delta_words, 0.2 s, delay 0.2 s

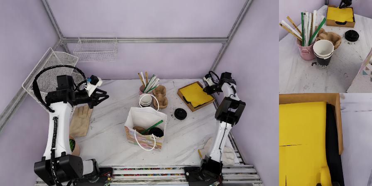R 530 822 699, -23 81 54, 92 0 39, 9. L -170 536 420, 79 41 46, 51 -2 -86, 22. Camera 876, 0 78 63, 100 0 0

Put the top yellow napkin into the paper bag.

R up 36 near 2 tipaway 3 tipright 2 close 7 L right 0 tipaway 0 open 1
